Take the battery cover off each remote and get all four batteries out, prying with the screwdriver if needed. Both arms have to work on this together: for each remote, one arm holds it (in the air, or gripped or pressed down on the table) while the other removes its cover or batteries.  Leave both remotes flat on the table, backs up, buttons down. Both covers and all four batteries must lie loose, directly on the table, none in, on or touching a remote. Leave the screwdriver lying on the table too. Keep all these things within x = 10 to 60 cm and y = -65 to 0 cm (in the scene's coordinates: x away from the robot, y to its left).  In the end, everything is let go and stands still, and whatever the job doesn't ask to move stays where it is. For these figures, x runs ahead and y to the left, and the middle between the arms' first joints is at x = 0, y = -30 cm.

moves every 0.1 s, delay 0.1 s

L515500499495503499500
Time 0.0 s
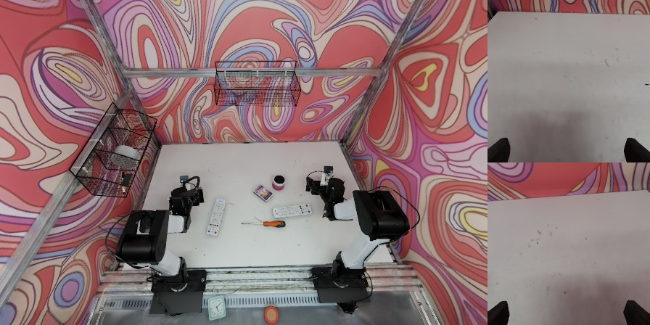C551 R587705399491537593599510505088 L437708380489545589599500512089

L530499497490506497500
L537496498489507497500
L540489496489507497495
L539490489487506497495
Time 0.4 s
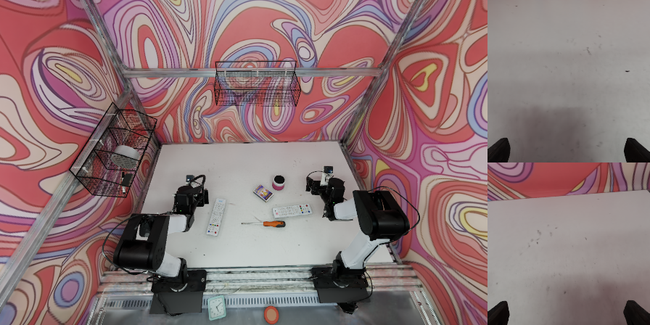C551 R587705399491537593599510505088 L447707379496553585600500504087

L536494484485505498500
L533494477484505499495
L530494472483504500495
L528493469483504501500
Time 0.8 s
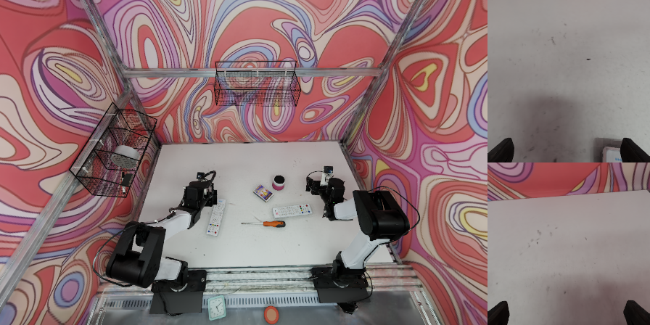C551 R587705399491537593599510505088 L459705374504564577600499496081

L524492466484504502495
L518493466486503503495
L513495467487502503500
L509495472489501503500
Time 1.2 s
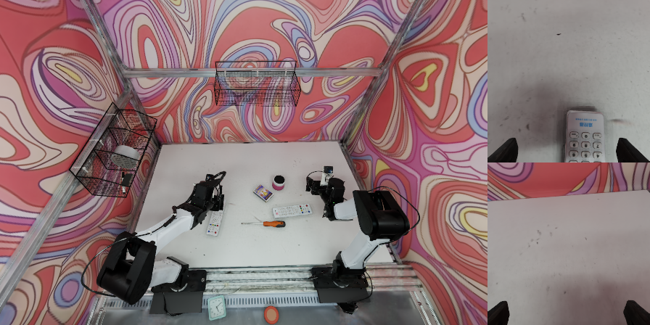C551 R587705399491537593599510505088 L467703364508574567599499489076

L506494480492500502500
L503498485495500502500
L501500489496500501500
L501501492
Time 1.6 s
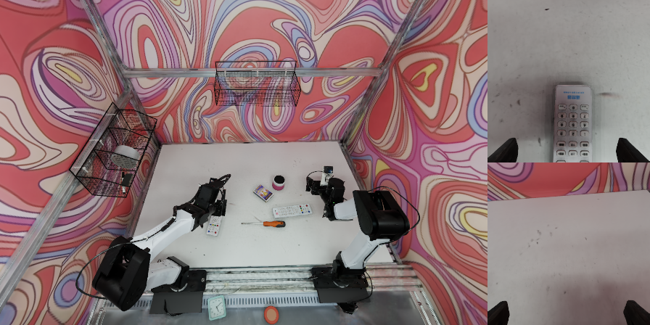C551 R587705399491537593599510505088 L469703358507579561599501487076

L502502493
L503503493499500501500
L502505492
L500507491498500501500
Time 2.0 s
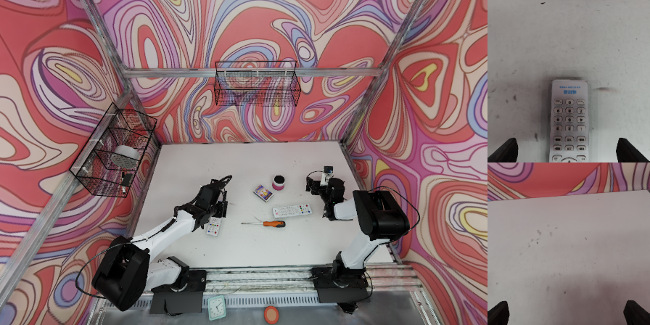C551 R587705399491537593599510505088 L470704357508579560599501486076

L499506493
L499503495
L499501497
L500501497
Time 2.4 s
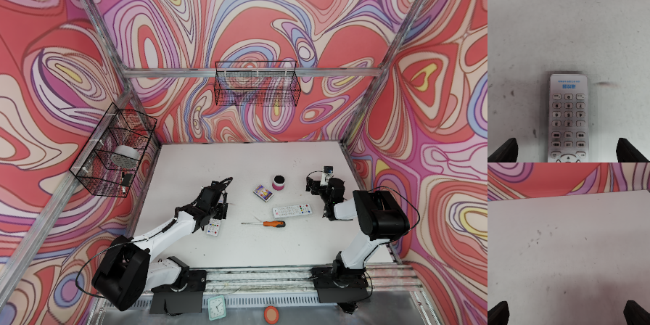C551 R587705399491537593599510505088 L470705356507580559599501486076

L500501497
L500501497
L499501497
L499500498
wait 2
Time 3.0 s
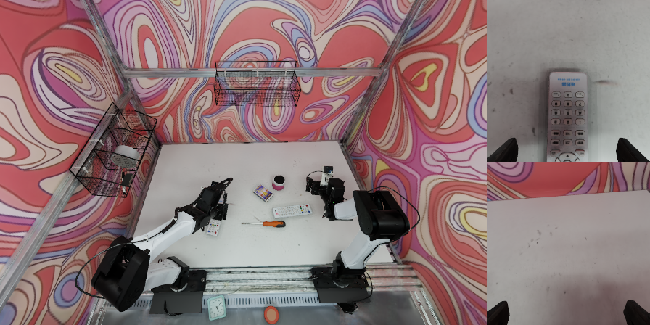C551 R587705399491537593599510505088 L470705355507580559599501486076

hold
hold
hold
hold
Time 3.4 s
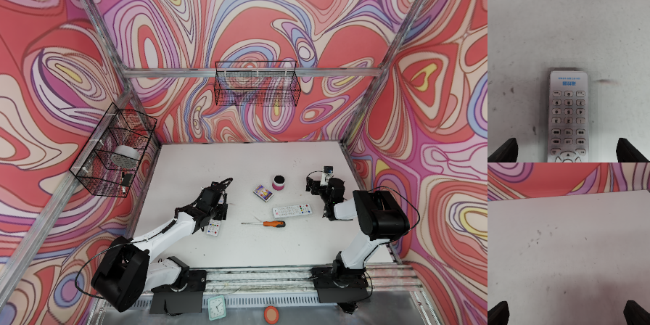C551 R587705399491537593599510505088 L470706355507581559599501487076

L500502501
L501505502
L501507503
L502510504
L502511505
L502511505501501500500
L502510505
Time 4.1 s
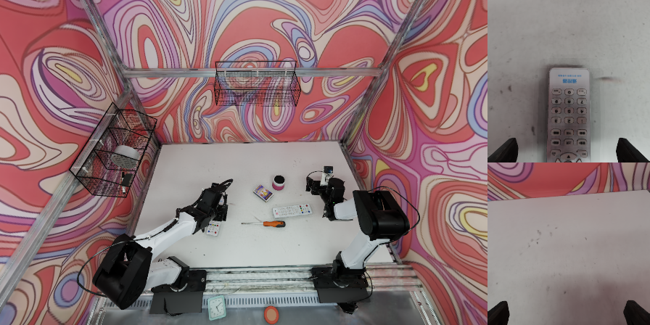C551 R587705399491537593599510505088 L470708355506581558599502487076

L503510506
L503510506
L503510506
L502510506
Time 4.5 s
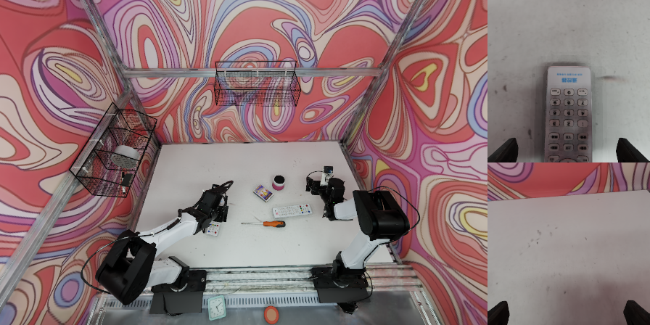C551 R587705399491537593599510505088 L470711355506581558599502487076

L502510506501502499500
L502511505
L502510505
L503511504
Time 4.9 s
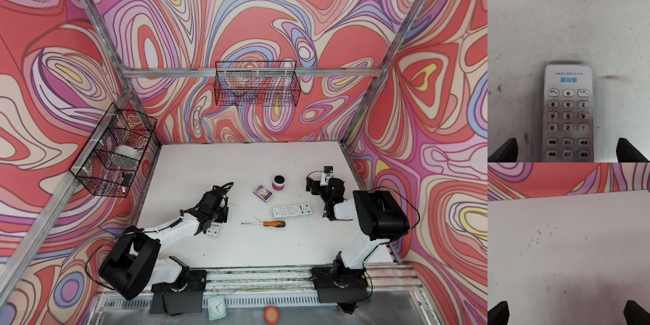C551 R587705399491537593599510505088 L470714355506581558599502486076

L503510504
L503511504
L503510504
L503510504
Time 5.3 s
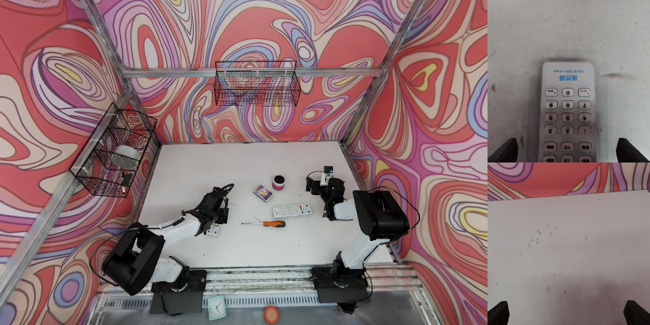C551 R587705399491537593599510505088 L470717355506581558599502486076

L503510504
L503510504
L503510503
L503509503
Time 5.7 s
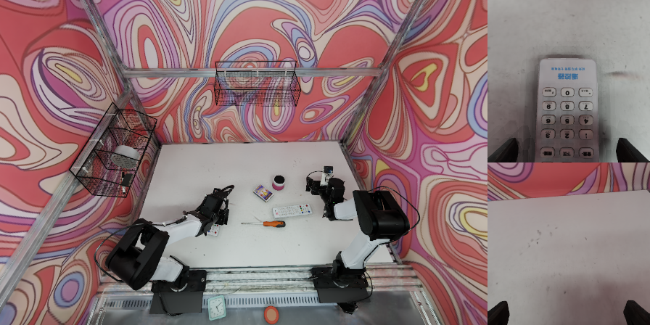C551 R587705399491537593599510505088 L470720356506581558599502486076

L503509503
L503509503
L502510503
L502510503
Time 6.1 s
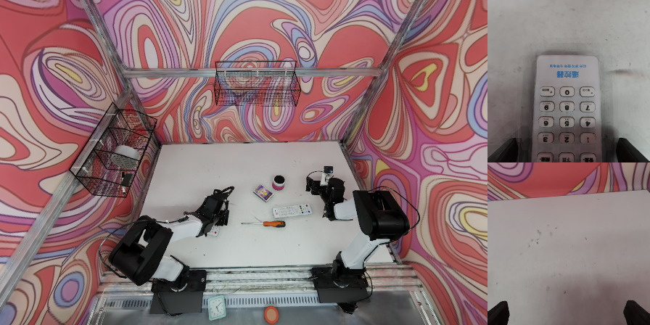C551 R587705399491537593599510505088 L470722356506581558599502486076

L503510503
L502512502
L500500500500500500500
L500500500500500500500
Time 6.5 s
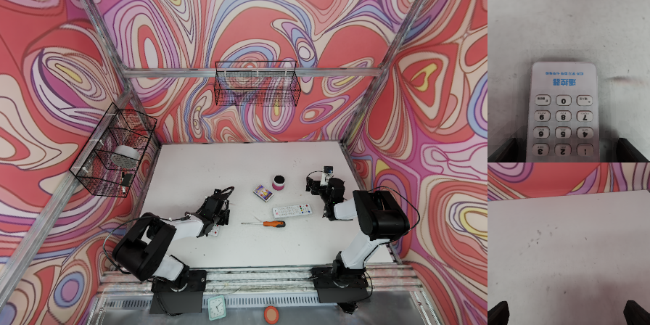C551 R587705399491537593599510505088 L471722357508579561599501486076

hold
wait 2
L499499501
L499498501
L499498501500500500460
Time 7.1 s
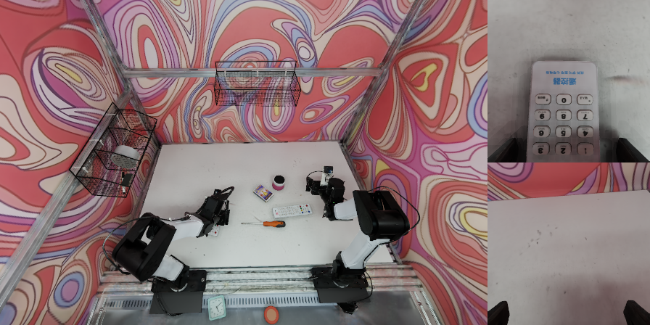C551 R587705399491537593599510505088 L471722357508579560599501486076

L499498501500500500460
L500498501500500500460
L500498501500500500460
L500498501500500500460
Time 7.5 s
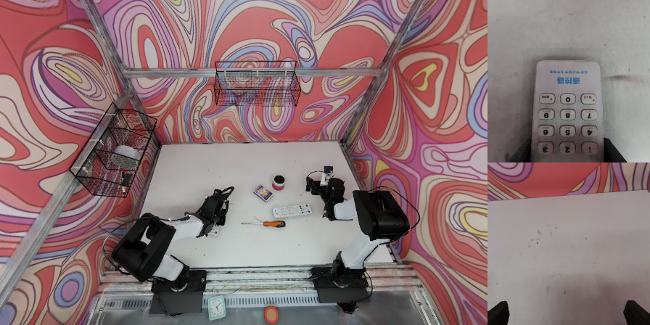C551 R587705399491537593599510505088 L471722357507579560599501486050

L500498501500500500460
L501498501
L501498501
L501498502
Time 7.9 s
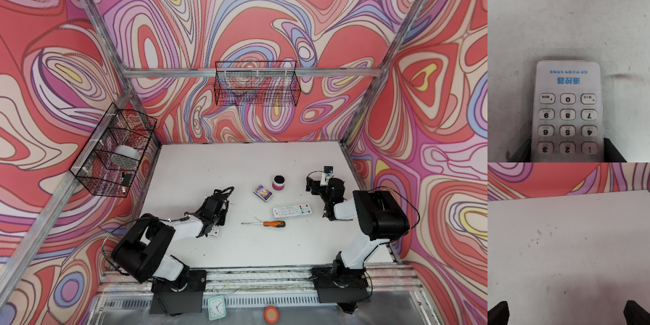C551 R587705399491537593599510505088 L471722357507580560599501486050

L501498502
L501498502
L501499502
L501499502
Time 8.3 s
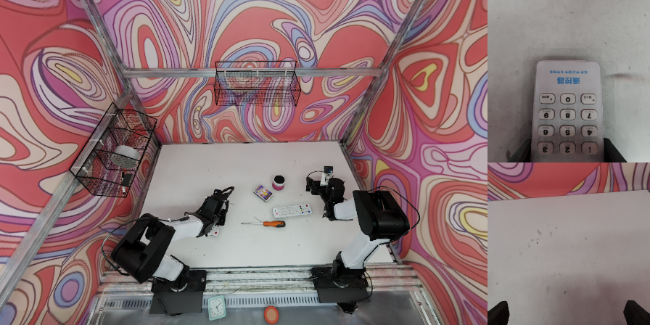C551 R587705399491537593599510505088 L471722357507580560599501486050

L501499502
L501499502
L501499502
L501499502
L501499502
L501499502
L501499502
L501499501
hold
R485495500502498506500 L501494501
R471491500503496511500 L501488501
R464488501504495514500 L501485500
R461484500505495517500 L500479499
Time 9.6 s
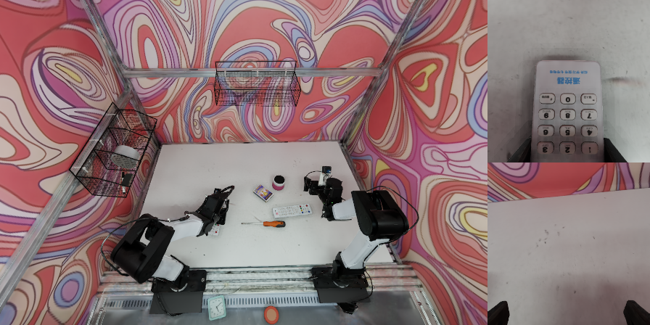C551 R580705398486537592598516508088 L471719358508579561599501486050

R461479499506495519500 L499477497
R464478499507496518500 L498479496
R462475497507495520500 L501480499499498496490
R461473495507495521500 L504483502500496491490
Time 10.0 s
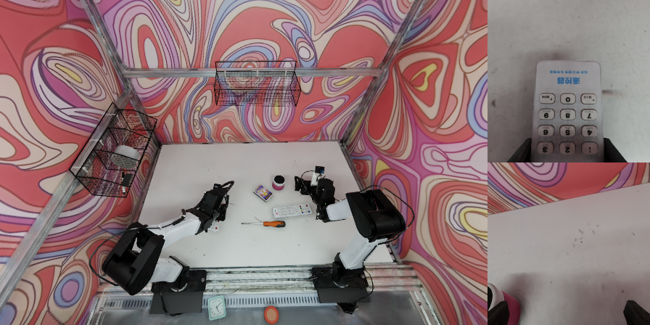C551 R568702397476532592594531514088 L472711359509578563599499486050

R465475494506495519500 L505486504500495489490
R463474492505494520500 L508486507501494486490
R462473491505494521500 L511486511502493483490
R466474491504494520500 L511486511503494483490
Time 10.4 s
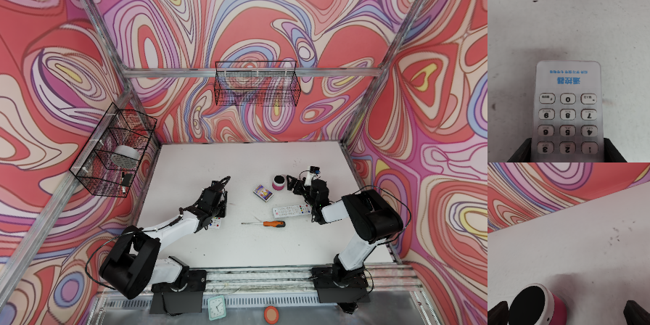C551 R556698395465526590586547520088 L473709361513577563599490492050

R464474489504494521500 L513484514505493481490
R464473487503493521500 L515482517505493479490
R467474487503493519500 L514484516505494480490
R466473485502493520500 L514484516505495479490
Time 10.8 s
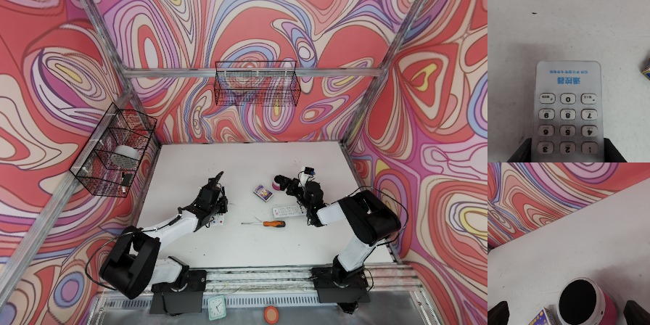C551 R544694391455520587575561525088 L476705365520572567597474499050

R465473483502493521500 L515483516505495478490
R468475484502493519500 L514485514505496480490
R468475482501492520500 L513485513505496480490
R469474481500492521500 L513484513505496478490
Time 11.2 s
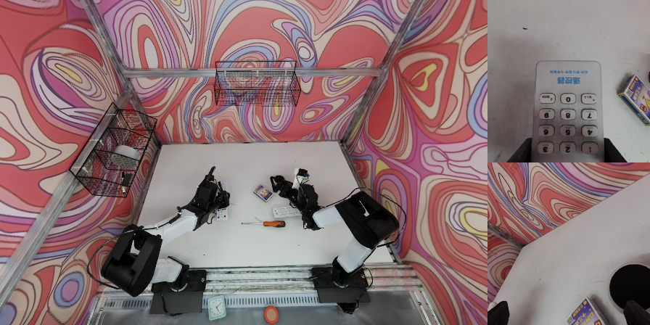C551 R534689386446513583562573529088 L479701369528564571591458502050

R473475482500493519500 L511486511504497481490
R470475478499492519500 L510486510504497479490
R469474477498491520500 L510486509504498478490
R474475479499492518500 L509488507504499480490
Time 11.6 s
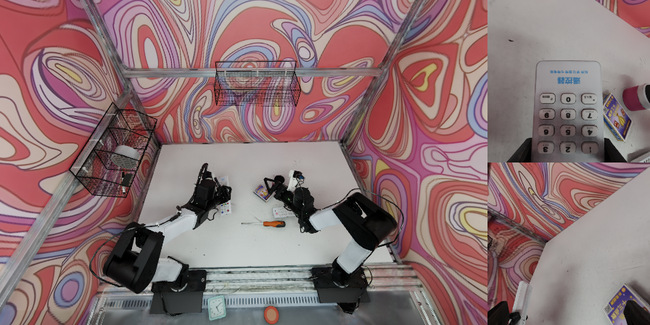C551 R524686379437508577547583530088 L481696374535556575581442505050

R473474477498492519500 L510486506504499480490
R473473476497492520500 L510483506504500478490
R475474477497492518500 L509484505504500480490
R475473475497492518500 L508483505505501479490
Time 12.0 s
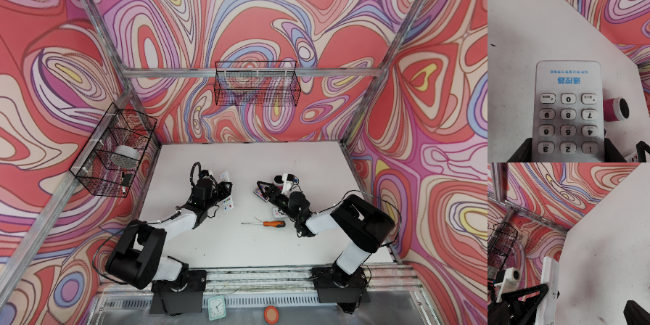C551 R514682372429503570531591528088 L482691377542546578570428505050

R475472475496491519500 L508481503505502478490
R478473477497492518500 L507482502505502480490
R476472475496492518500 L507479501505503479490
R475471474495491519500 L507476500506504478490
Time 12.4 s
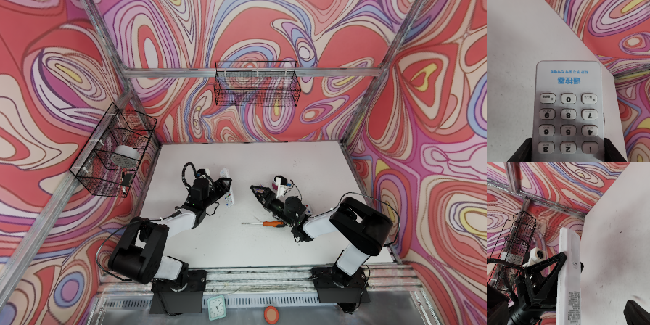C551 R507679364423498564517596523088 L483687379548536580556417504050

R476472475496492518500 L506479499506504480490
R473473479497494516500 L505476497506505479490
R473475484498496514500 L505474495506506479490
R475480489499497511500 L505475494506506480490
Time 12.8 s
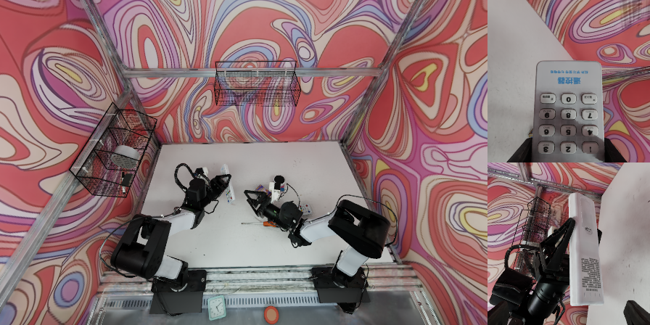C551 R498674355418491557502598518088 L483681380554524581540408501050

R485487495499499507500 L504474491507507480490
R495491500500501505500 L504475489506508480490
R499491502501502504500 L503476488506508481490
R499492501501501503500 L503476488506509484490
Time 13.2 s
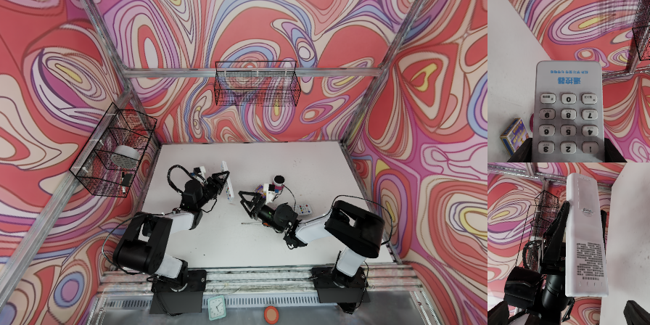C551 R495673354418490557499599516088 L482675380559511580523403496050

R499491501502500503500 L503479487506508486490
R498492500502500503500 L502483486506508488490
R498492500502500503500 L502486486505507490490
R499494500 L502488486504507491490
